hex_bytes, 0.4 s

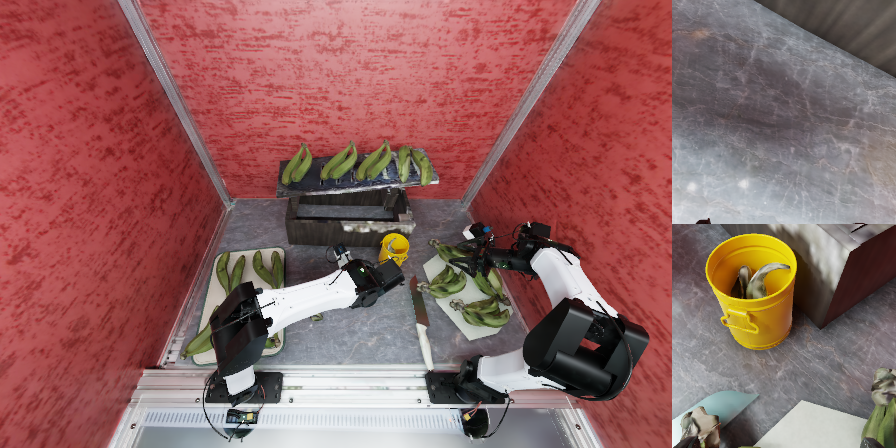R 385 608 380, -63 59 50, 62 0 78, 66. L 47 652 327, -13 76 64, 90 -18 40, 55. Camera 797, 1 77 63, 100 -1 0

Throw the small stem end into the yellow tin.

80080080080080080043E7565DE8009056026E361D
